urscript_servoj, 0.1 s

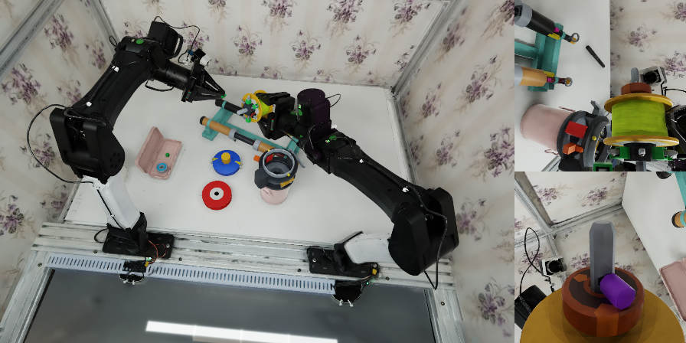R joints 34 77 55 5 -15 104, 331 -21 280, 62 74 -25, -39 1 -92, 60. L joints -10 104 103 -65 60 -25, 362 94 288, 6 -88 -46, -2 -46 89, 10. Camera -188 -47 839, 50 3 -87, 9 -100 2
servoj([0.5873, 1.3438, 0.9604, 0.0946, -0.2657, 1.8067]) # right
rq_move(73) # right
servoj([-0.1689, 1.8131, 1.7959, -1.1268, 1.0431, -0.4417]) # left
rq_move(224) # left

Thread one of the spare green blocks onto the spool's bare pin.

rq_move(95) # right
servoj([-0.2228, 1.8683, 1.8648, -1.1313, 1.1794, -0.5606]) # left
rq_move(246) # left
